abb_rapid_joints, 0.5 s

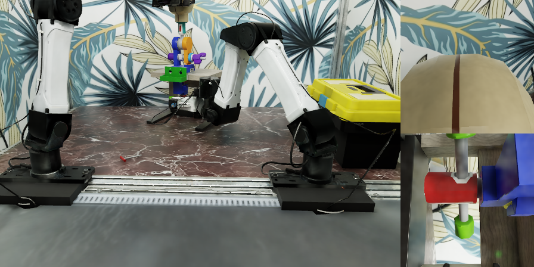R joints 38 132 58 75 26 -90, 472 -23 100, 98 22 -1, 1 -1 100, 30. L joints -30 103 108 -15 -6 -2, 491 39 424, 89 -41 -18, -41 -91 1, 90. Camera -658 -73 354, 95 4 -32, 4 -100 0
T_ROB_R: MoveAbsJ [38.5,132.4,57.5,75.3,26.0,-89.6], vmax, fine, tool0;
T_ROB_R: g_MoveTo 30.3;
T_ROB_L: MoveAbsJ [-30.2,102.6,107.6,-14.6,-6.3,-1.7], vmax, fine, tool0;
T_ROB_L: g_MoveTo 89.7;

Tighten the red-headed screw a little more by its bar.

T_ROB_R: MoveAbsJ [38.8,133.1,57.7,75.6,24.1,-90.6], vmax, fine, tool0;
T_ROB_R: g_MoveTo 30.2;
T_ROB_L: g_MoveTo 89.9;
